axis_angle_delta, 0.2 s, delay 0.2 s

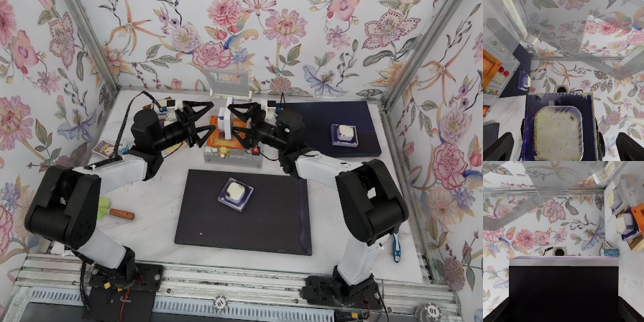R 402 32 244, 44 90 -3, -3 -2 -100, 87. L 397 98 251, 60 -80 -1, 2 0 100, 93. Camera -149 -29 865, 55 4 -83, 7 -100 1

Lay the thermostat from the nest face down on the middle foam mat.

right position: 0.0 0.0 0.3; rotation: 0.25 -0.81 -0.53 0.4; gripper: 7.0
left position: 0.0 0.0 0.0; gripper: 9.4
